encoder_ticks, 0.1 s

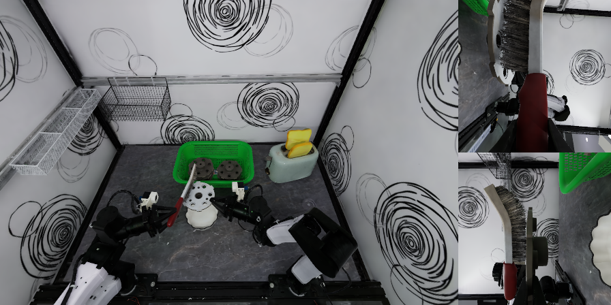R joints 39 87 20 68 -30 92, 242 0 183, 36 93 1, -1 2 -100, 6. L joints -13 25 15 6 56 -89, 167 125 233, 37 -93 -4, 7 -2 100, 31. Camera -148 -69 882, 67 1 -74, 0 -100 -1
2486,3034,2277,2817,1712,3093,6,1900,2332,2216,2113,2681,1030,31

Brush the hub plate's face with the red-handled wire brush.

2484,3036,2278,2817,1708,3093,0,1730,2418,2195,2198,2569,999,0
